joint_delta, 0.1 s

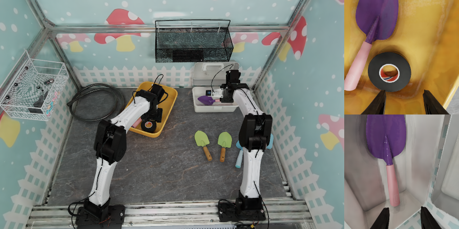R joints 1 135 120 -40 4 -88, 598 -313 107, 57 -8 -82, 82 -3 57, 42. L joints -28 130 116 -64 -4 -20, 439 92 88, 20 -3 -98, -11 -99 1, 50. Camera -118 27 940, 57 -4 -82, -2 -100 3

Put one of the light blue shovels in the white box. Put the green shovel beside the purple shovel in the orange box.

R490351336477520613501 L434419465467469408501
